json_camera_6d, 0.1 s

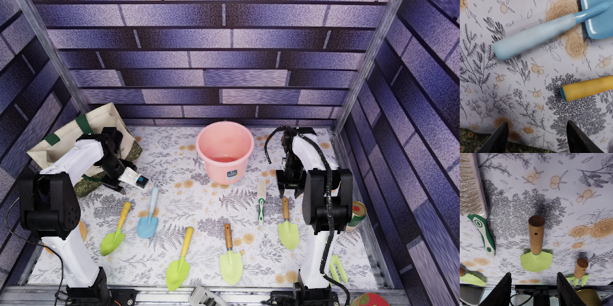R 206 148 896, 0 81 59, 100 2 -2, 46. L -374 117 937, 9 60 79, -38 76 -53, 60. Camera 881, 0 -64 -77
{"right": {"position": [0.206, 0.148, 0.896], "rotation": [0.023, -0.589, 0.808, 1.000, 0.017, -0.016], "gripper": 0.046}, "left": {"position": [-0.374, 0.117, 0.937], "rotation": [0.921, 0.250, -0.299, -0.379, 0.756, -0.534], "gripper": 0.060}}

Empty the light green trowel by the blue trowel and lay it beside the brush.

{"right": {"position": [0.207, 0.143, 0.883], "rotation": [0.023, -0.589, 0.808, 1.000, 0.016, -0.018], "gripper": 0.046}, "left": {"position": [-0.374, 0.118, 0.937], "rotation": [0.921, 0.251, -0.298, -0.379, 0.755, -0.535], "gripper": 0.060}}
